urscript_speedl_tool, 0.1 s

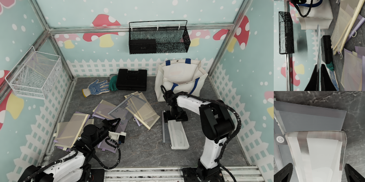R 233 851 453, 15 99 -1, 99 -15 2, 91. L -110 734 400, 66 15 74, -10 99 -12, 1. Camera 886, -1 77 64, 100 1 0

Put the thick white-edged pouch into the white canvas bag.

speedl(in_tool([0.002, -0.004, 0.027, 0.00, 0.00, 0.00]), a=5) # right
rq_move(0) # right
speedl(in_tool([0.000, 0.000, 0.000, 0.00, 0.00, 0.00]), a=5) # left
rq_move(255) # left
